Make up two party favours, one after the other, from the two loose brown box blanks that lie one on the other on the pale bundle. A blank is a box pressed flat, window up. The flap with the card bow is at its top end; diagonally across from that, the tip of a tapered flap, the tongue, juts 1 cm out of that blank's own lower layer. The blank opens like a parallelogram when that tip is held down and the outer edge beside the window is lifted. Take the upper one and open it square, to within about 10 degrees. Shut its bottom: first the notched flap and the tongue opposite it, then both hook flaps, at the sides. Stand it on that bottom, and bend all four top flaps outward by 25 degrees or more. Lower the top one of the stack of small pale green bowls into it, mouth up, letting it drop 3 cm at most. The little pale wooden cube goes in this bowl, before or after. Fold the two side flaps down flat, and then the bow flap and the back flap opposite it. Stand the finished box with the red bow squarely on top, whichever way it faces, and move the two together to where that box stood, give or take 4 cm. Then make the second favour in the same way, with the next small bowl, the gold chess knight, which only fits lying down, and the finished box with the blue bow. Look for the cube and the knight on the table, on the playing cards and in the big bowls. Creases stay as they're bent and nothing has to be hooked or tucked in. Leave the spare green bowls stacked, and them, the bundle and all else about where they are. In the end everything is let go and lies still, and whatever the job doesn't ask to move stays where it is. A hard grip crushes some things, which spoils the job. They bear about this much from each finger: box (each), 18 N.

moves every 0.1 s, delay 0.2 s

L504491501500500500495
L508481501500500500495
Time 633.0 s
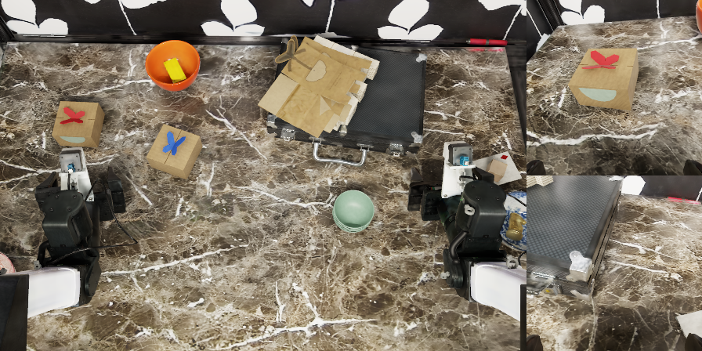C566 R578715348502544590599490503093 L415714345479538590597518515093

L514462503501499500488
L519445507502499500490
L527444508501499497486
L532454505498498495490
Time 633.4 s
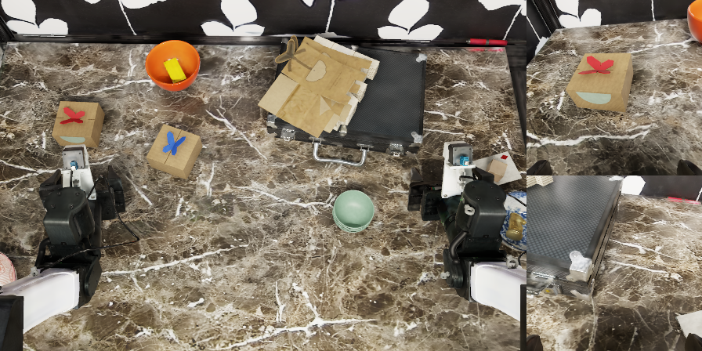C566 R578715348502544590599490503093 L419707346480538591597519513082

L537479502495499491490
L537495501494499489494
L532502501496498488500
L533501504498498486495
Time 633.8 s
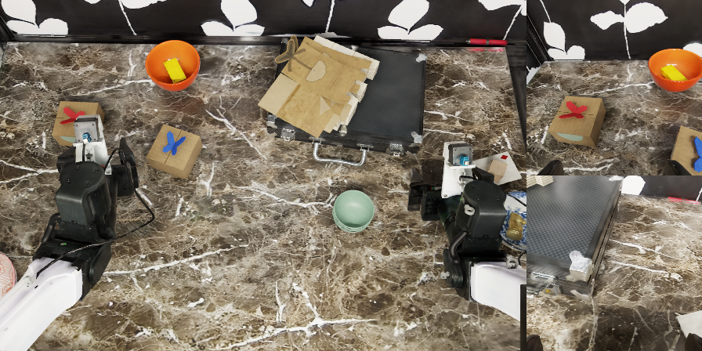C566 R578715348502544590599490503093 L432691349486535593599513510067

L536499508500498485495
L537497509501499485500
L538495510502499484495
L539494510503499484500
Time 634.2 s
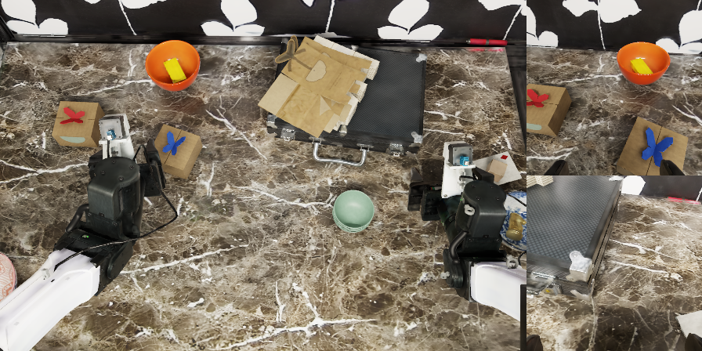C566 R578715348502544590599490503093 L445693349493540591600502507061

L538494510503499484500
L539493510503499484500
L540491512504499483500
L539490512504499483500
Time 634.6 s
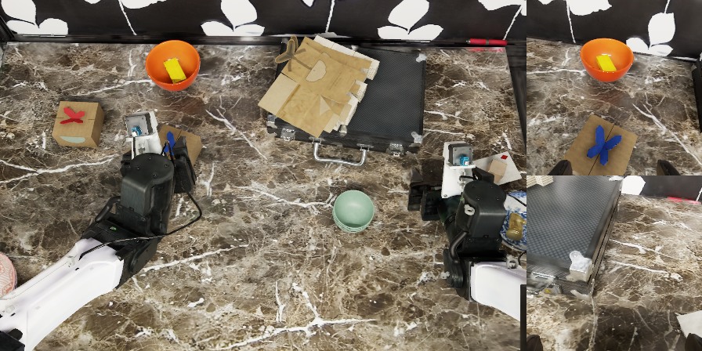C566 R578715348502544590599490503093 L458694350502541591599488504057

L540489513505499483492
L541489513505499482492
L541488513505500483495
L542488513505500482495
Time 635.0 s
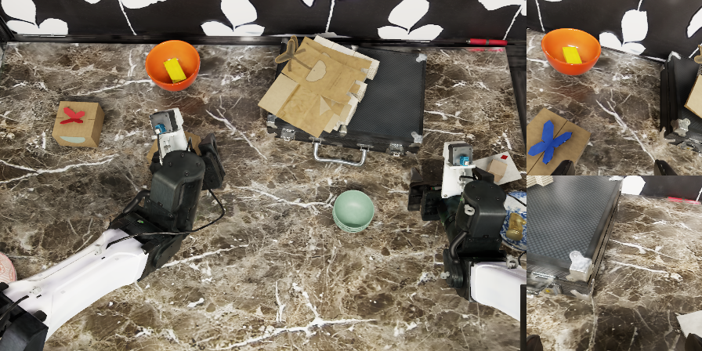C566 R578715348502544590599490503093 L471695352509541591597475501051

L543488513505500482495
L542488513505500482500
L544488512504501482495
L543488512504501482495
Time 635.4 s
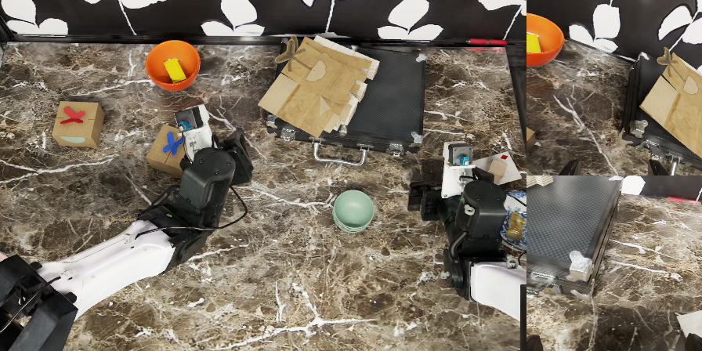C566 R578715348502544590599490503093 L485695354517538591592461499045

L541488512504501483500
L530490509504500487500
L525491508503500488495
L523491508503500489495
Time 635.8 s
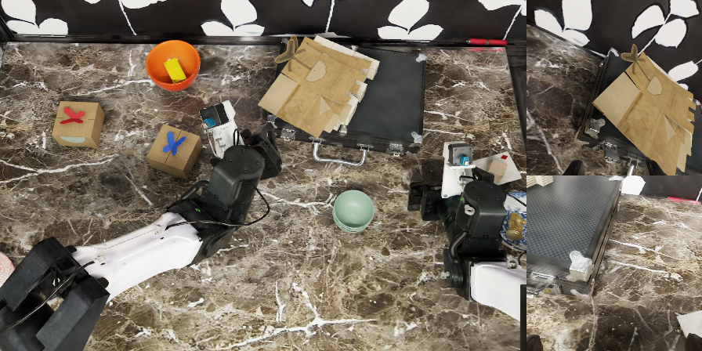C566 R578715348502544590599490503093 L497695356524534591585448496041

L523490508503500490500
L522491507503501491500
L519492505503501492500
L516493506503500493500
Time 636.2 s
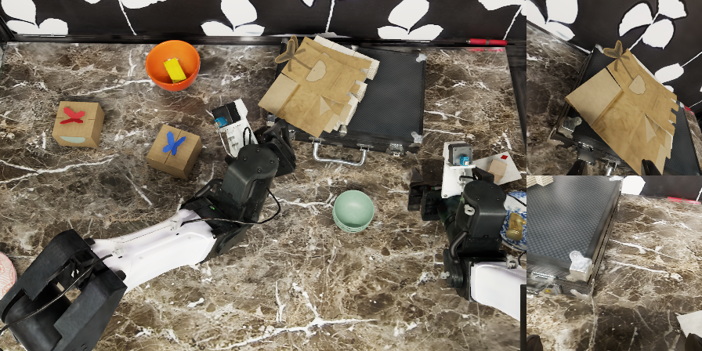C566 R578715348502544590599490503093 L503694357527531591581442496036

L515493505502500493500
L515493505502501494500
L515492505502501494500
L514493505502501495500
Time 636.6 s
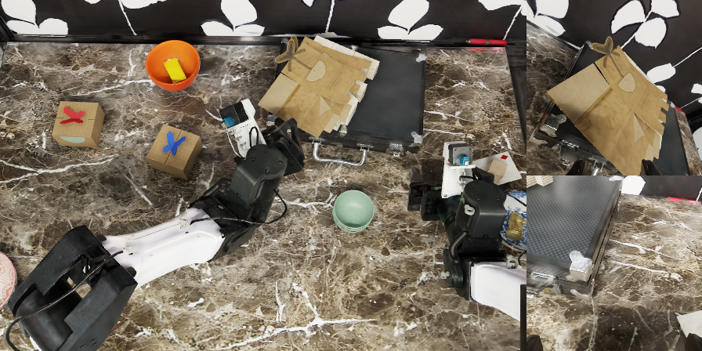C566 R578715348502544590599490503093 L507694358529530591578438495036

L512494504502501495500
L509495503502501496500
L507495502502500497500
L507495502502500497500
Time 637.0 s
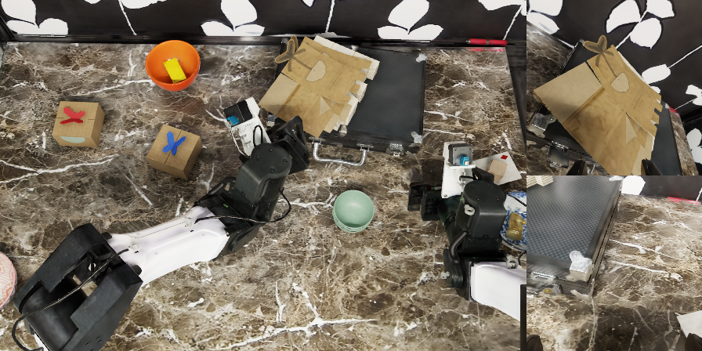C566 R578715348502544590599490503093 L509694358530528591577436495036

L506495502
L506496503
L504496503
L503496502
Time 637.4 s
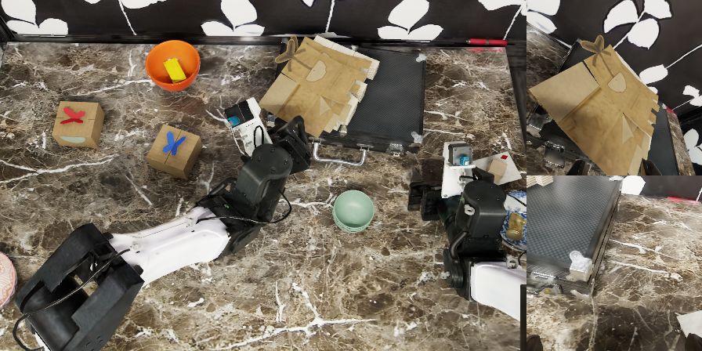C566 R578715348502544590599490503093 L510694358531528591576435494036

L501497501
hold
hold
hold
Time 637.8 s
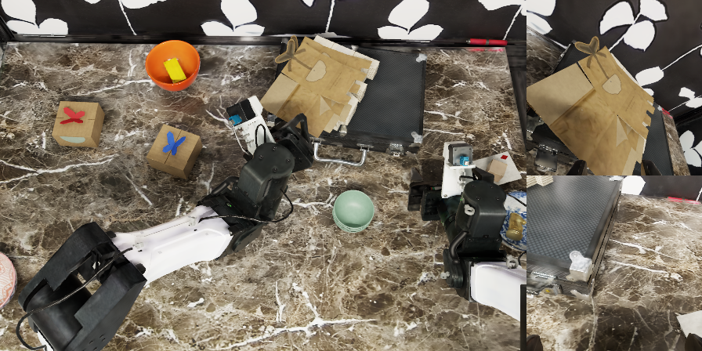C566 R578715348502544590599490503093 L511693359531526591575434493036

hold
L499503500499500497500
L498505501499500493500
L496509502499499487500
L494514501498499482500
L493520500497499479500
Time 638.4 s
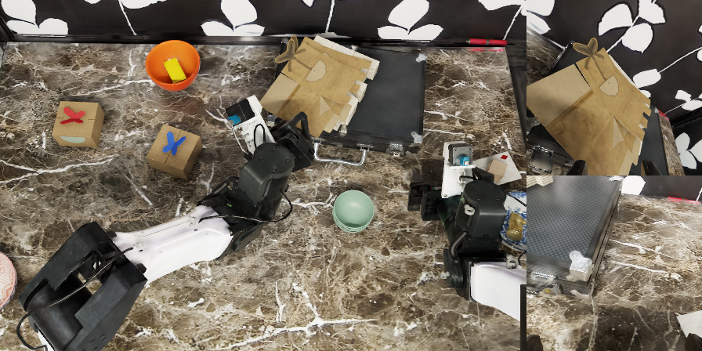C566 R578715348502544590599490503093 L511692359532524592572431493036

L490521501496499477500
L490518503497499476500
L490515502498499475500
L492513502498500475500
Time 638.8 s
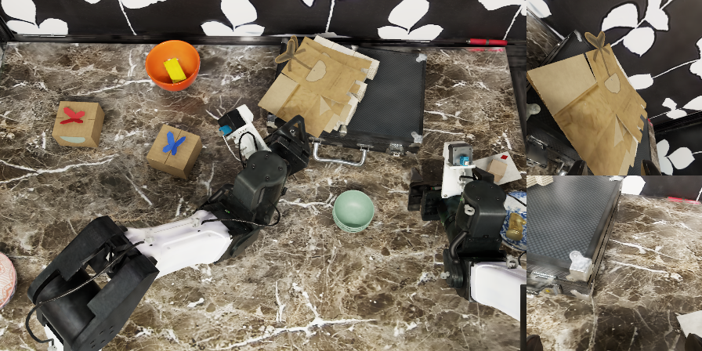C566 R578715348502544590599490503093 L510697360534520592557418497036

L492513501498500474500
L491513501498500474500
L491513501498500474500
L491513501498500475500
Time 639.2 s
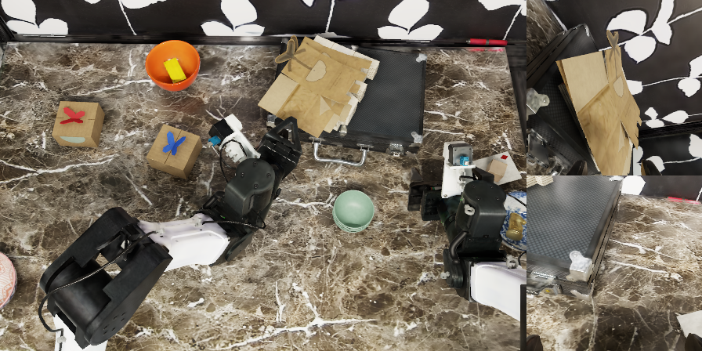C566 R578715348502544590599490503093 L508701361536514592536407501036

L491512501498500475500
L492508499498500482500
L493505498499500488500
L496501501499501494500
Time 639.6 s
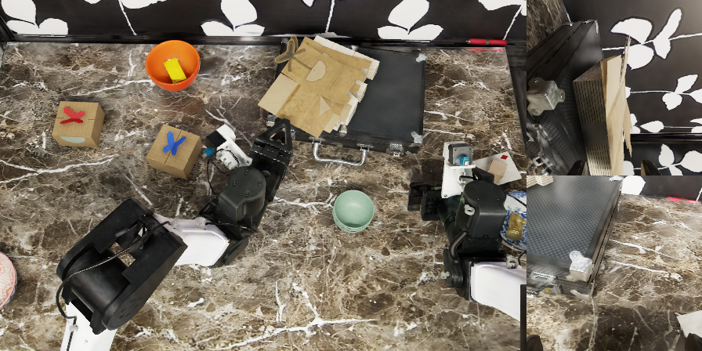C566 R578715348502544590599490503093 L507705362536508593513401504036

L498502504499501497500
L499505509
L501504512
L501504512
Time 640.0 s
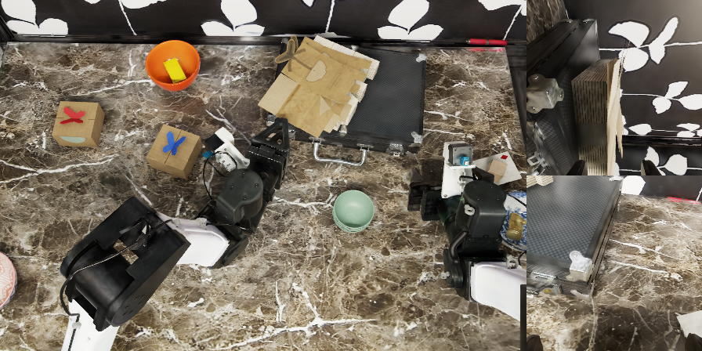C566 R578715348502544590599490503093 L507704362536505593505400504036

L500507508498502502500
L500510507497502503500
L500510507497502503500
L500509509497501503500
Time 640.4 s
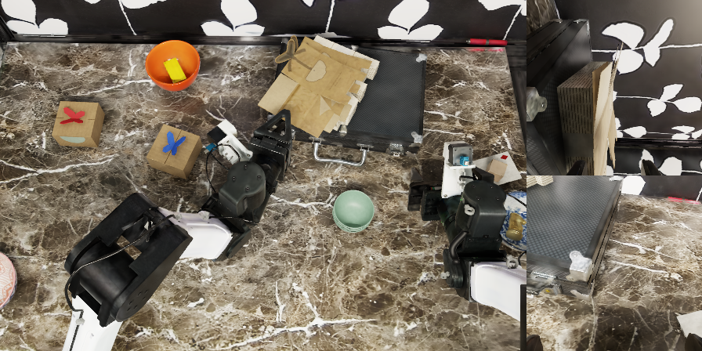C566 R578715348502544590599490503093 L508703366536503593503400502036

L501508509497501503500
L500509507497501503500
L498511504497502503500
L497512502497502503500
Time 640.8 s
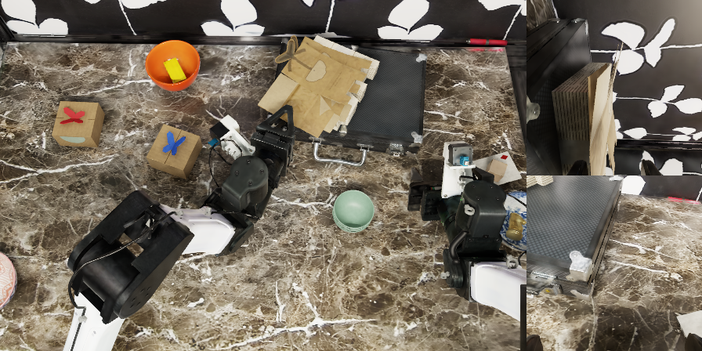C566 R578715348502544590599490503093 L509703368536503593503400502036

L497511502497501503500
L497511501497501503500
L497510501497501503500
L498508501498501502500
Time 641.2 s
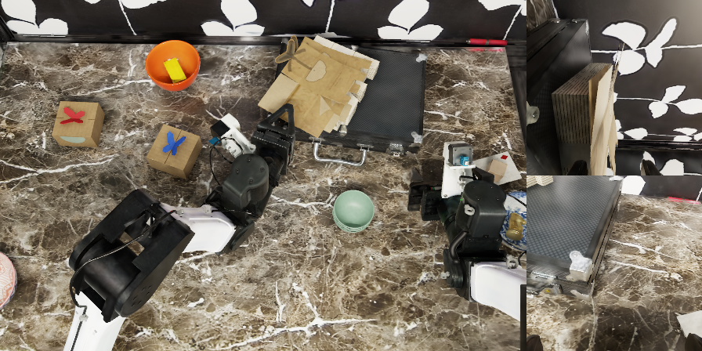C566 R578715348502544590599490503093 L509703368536504593503400503036

L498507500
L499505499
L500503499
hold
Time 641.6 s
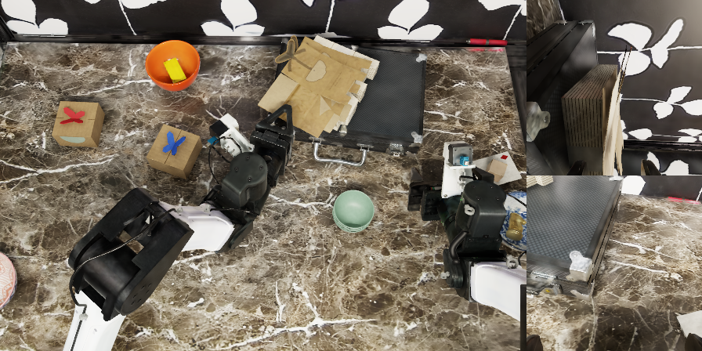C566 R578715348502544590599490503093 L509705369537506593504400504036

hold
hold
L499501499500500501469
L499501499500500501469
L499501499500500501487
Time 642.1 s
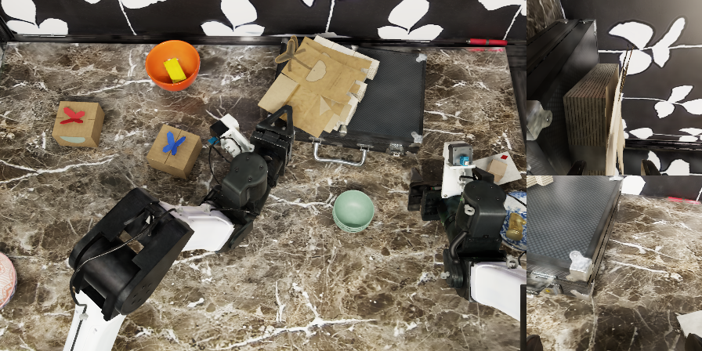C566 R578715348502544590599490503093 L509705369537506593504400505028

hold
hold
hold
hold
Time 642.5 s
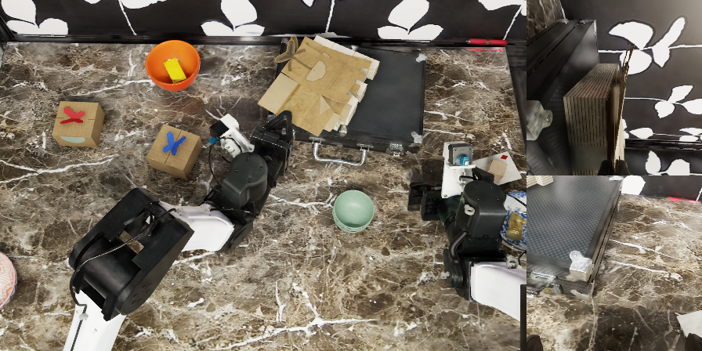C566 R578715348502544590599490503093 L509705369537506593505400505003

hold
L500485500
L500469500
L500469500
L500472500
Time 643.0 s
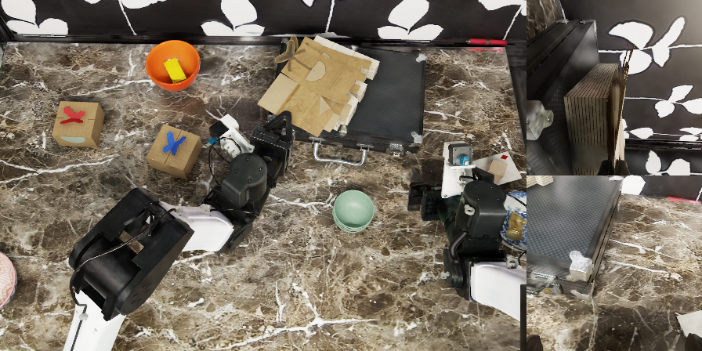C566 R578715348502544590599490503093 L509705369537506593505400505003

L500478501
L501483501
L501482501
L501482501502500497500
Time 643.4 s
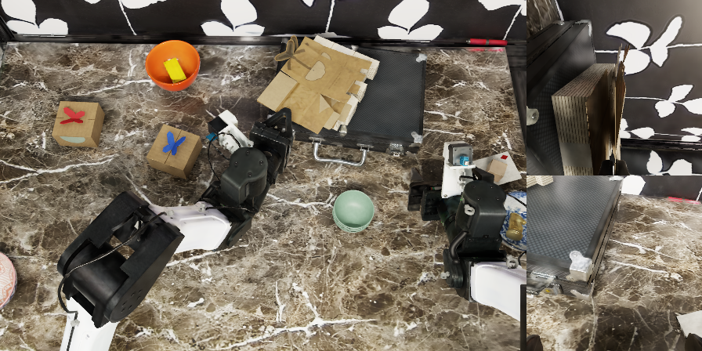C566 R578715348502544590599490503093 L508702368537509592507400506002

L501482501502500497500
L501484502502500497500
L501486502502500497500
L501488502502500497500
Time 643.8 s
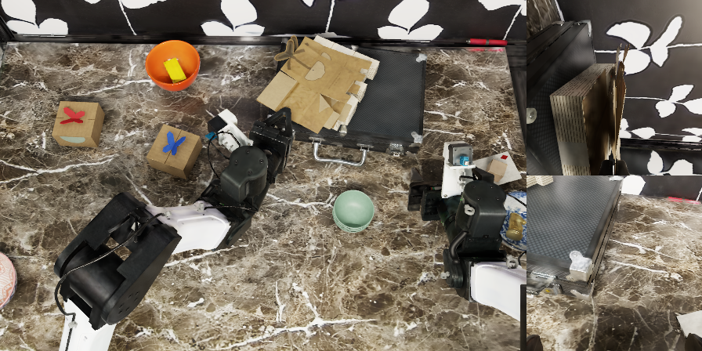C566 R578715348502544590599490503093 L508701368537510592508401507002

L501490502502500497500
L501493502502500498500
L501496501
L500497500
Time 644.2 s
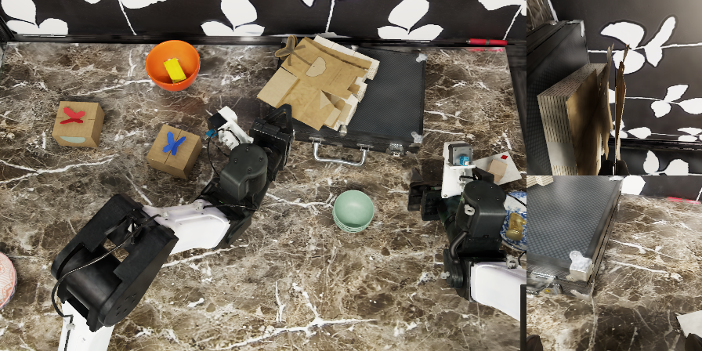C566 R578715348502544590599490503093 L509699369537508592507400506002

hold
L500498500
hold
hold
hold
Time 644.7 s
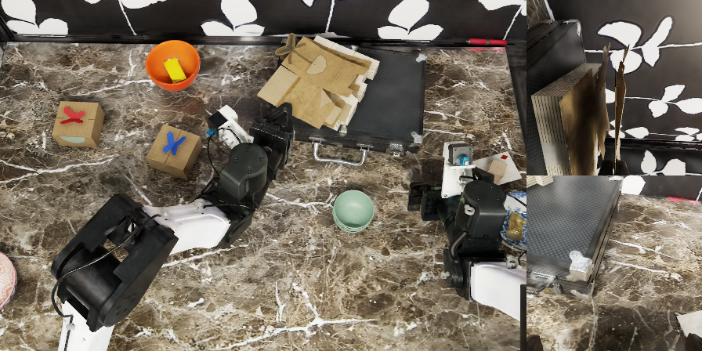C566 R578715348502544590599490503093 L509698369537507593506400505002

hold
hold
L500502500
L500502500
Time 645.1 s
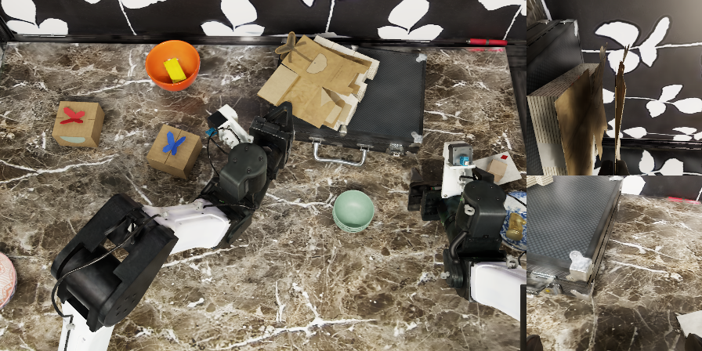C566 R578715348502544590599490503093 L509697369537506593505400505002

R495496496499497502500 L495494492
R490491492497493505500 L490486483
R482483486495488509491 L485484470499508500500
R477478482493484512491 L483484462500515500500
R480484486493486511495 L488494470499515500500
R476485485491484512493 L492501472499519500500
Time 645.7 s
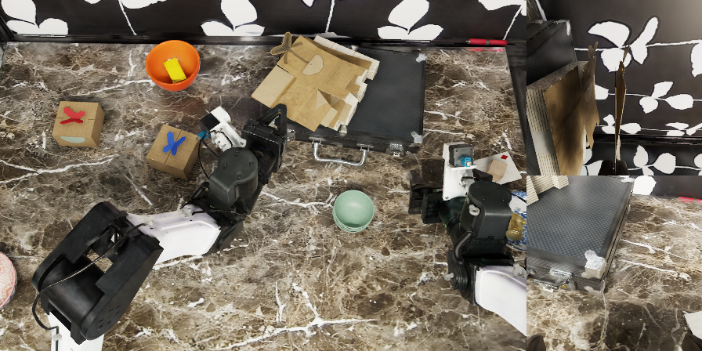C566 R575712346494545589599494510087 L505692364540505591505400504002

R473484482490482514493 L497505470499523500500
R469477478489479515491 L496508464499527501500
R467471476490478517494 L496503462500529500500
R465472474489477517490 L498500460502531499500
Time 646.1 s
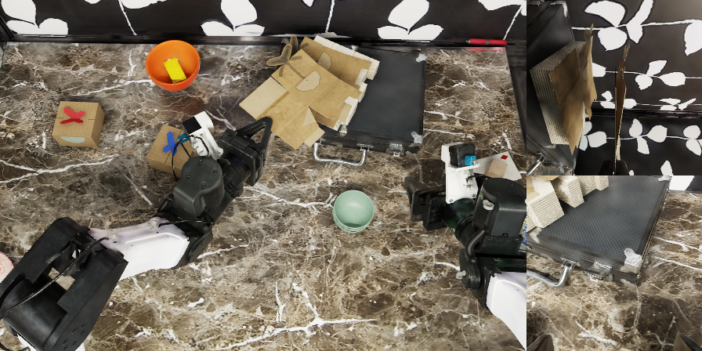C566 R569707341476549583597507524077 L499690356555506583504400504002

R464475471488476517493 L499500458502532499500
R465475470487476517491 L500501457502533499500
R465473470488476517494 L499502455502533500500
R466470470490475517490 L498501454502533500500
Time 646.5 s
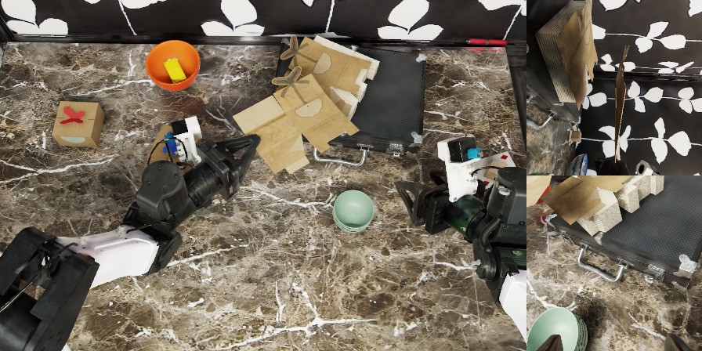C566 R560698335452550572588525541065 L494690348574504567502400504002

R466469469490475517493 L497502453502533500500
R466469468490475517491 L496502453502533500500
R467470468489475518494 L495504452502533500500
R469473469490477517490 L495505454502532500500
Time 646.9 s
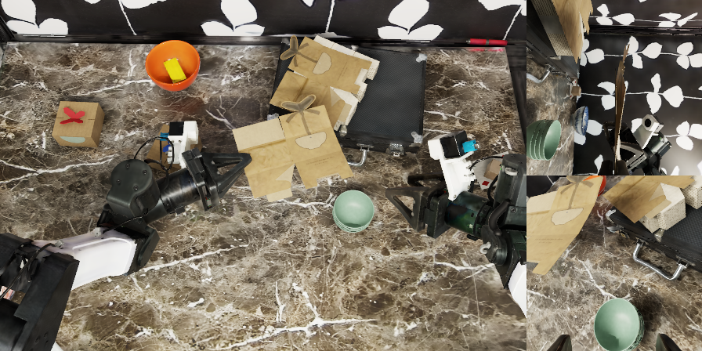C566 R550690329431546555572542555054 L491689339590502543501400502002

R471474471491478516493 L496505457501529500500
R474476473492481514500 L496505462501525500500
R481481480495486510500 L498506472500518500500
R484483483496488509494 L499507481500511501500
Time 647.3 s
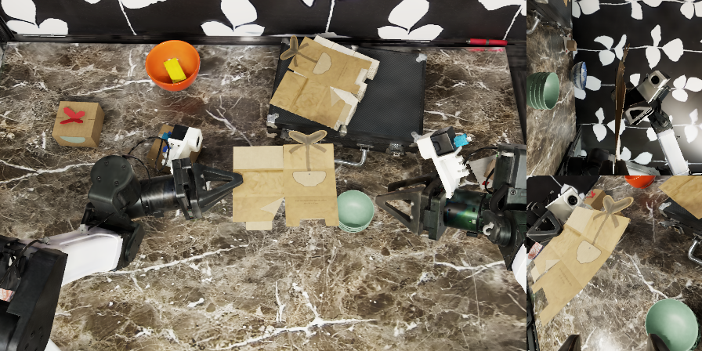C566 R543683323415539537553557563043 L488688329598499517499400501002

R487484485497490508494 L500507488499506501500
R487483488497490508500 L501508493499503501500
R488484488498491507500 L500508495
R489485489498491507500 L500508496
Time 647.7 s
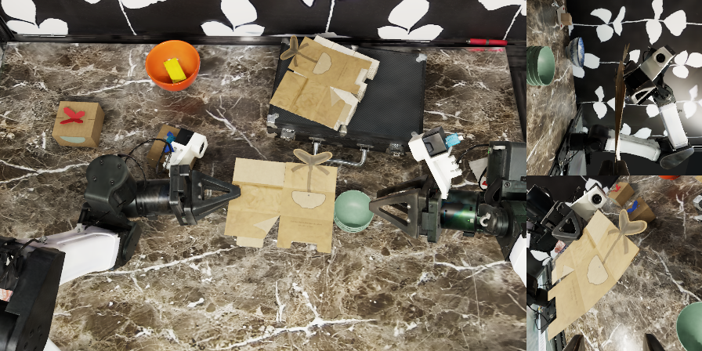C566 R539680319410534527543563564038 L487687325600498506498400499002

R489485489498492507500 L500508497
R490485490498492507500 L500507498
R490485491498493506500 L500506499
R492487493499494505500 L500505499
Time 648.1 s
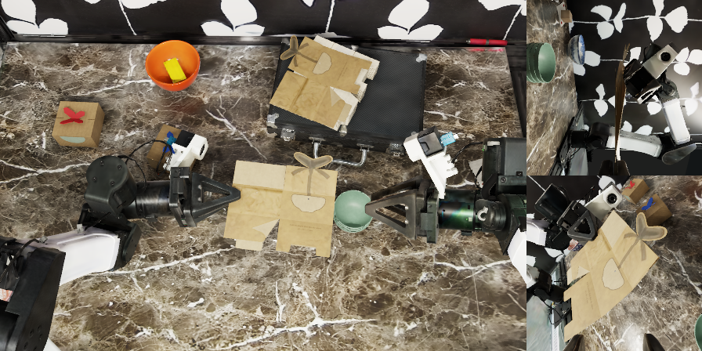C566 R536678317407531522537566565038 L487688324600498505499400499002

R494489494499495504500 L500504500
R496491495500496504500 L501503500
R496491496500497504500
R496491496500497503500
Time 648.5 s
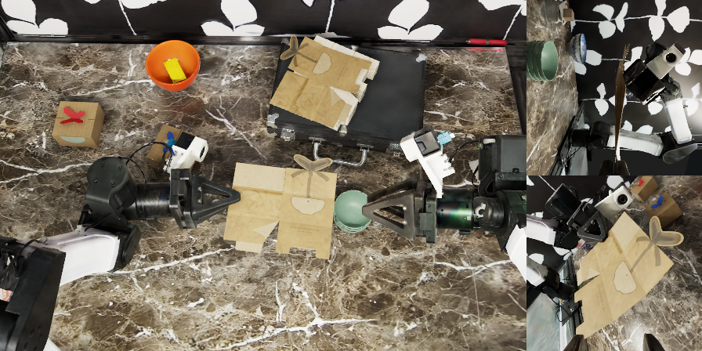C566 R535677316406529518534568565038 L487688323600499505499400500002

R496491496500497503500
R497493497500497503500
R498495498
R499498499
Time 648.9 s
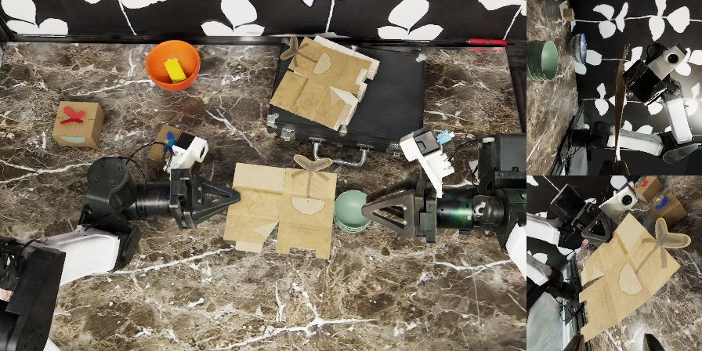C566 R535675316405528517532568566038 L487689323600499505499400500002

hold
hold
hold
hold
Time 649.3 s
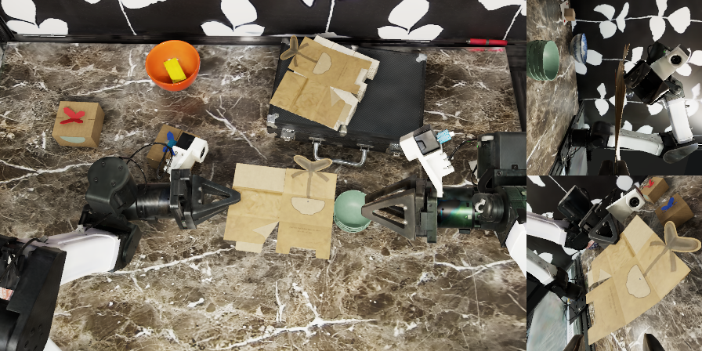C566 R534674315405526515529569566038 L487689324600499505499400500002

hold
R499504501496501501500
R498507501492502503500
R496511502485502506500
R495517502478503509500
R494519502476503509500
R494518502476504509500
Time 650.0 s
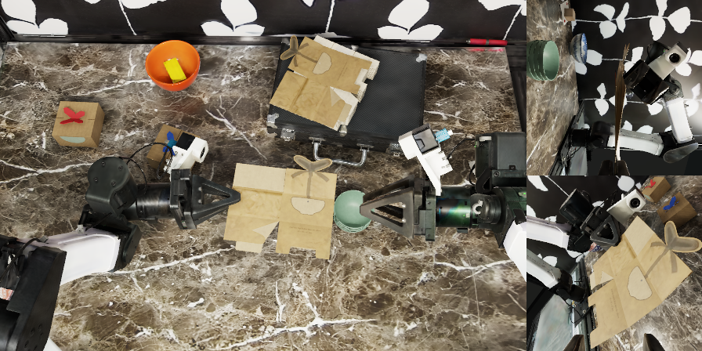C566 R533675316404523515527574562038 L487689324600499505499400500002

R495513503480503509500
R496511504482503509500
R497508505484503508500
R497507505486503507500
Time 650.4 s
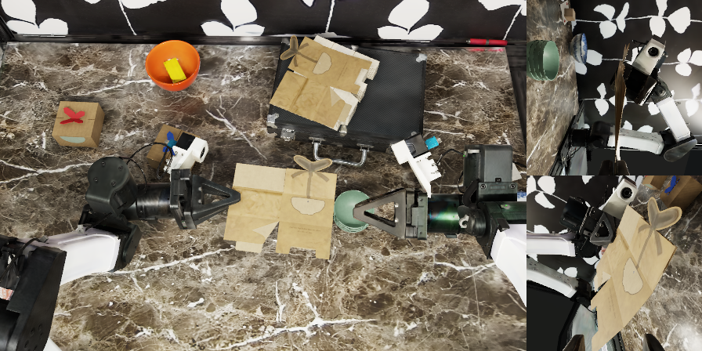C566 R532681316402517513521588542038 L487689324600499505499400500002

R497506505487502506500
R497506504488502505500
R497506504489502505500
R498506503490502504500
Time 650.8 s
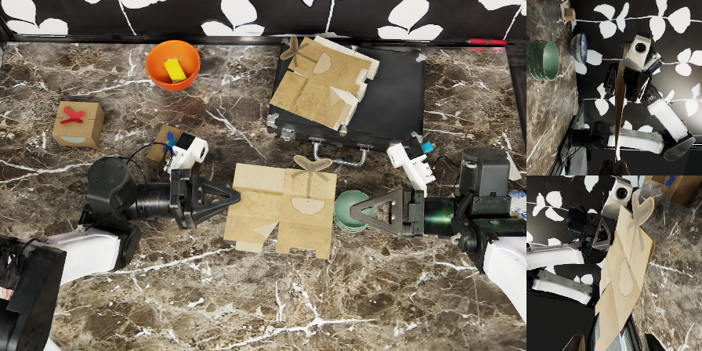C566 R531684316401512513515595528038 L487689324600499505499400500002

R498505503491503504500
R498504504492503504500
R498504503492503504500
R498503503493503504500
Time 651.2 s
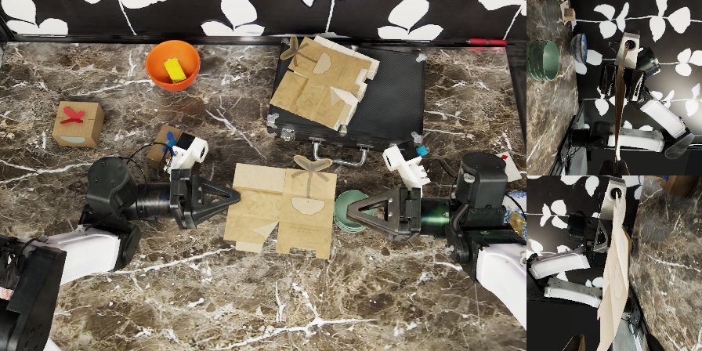C566 R530686317401508512510598516038 L487689324600499505499400500002

R498502503493503504500
R498502502493503505500
R498502503493504505500
R499501502494504505500
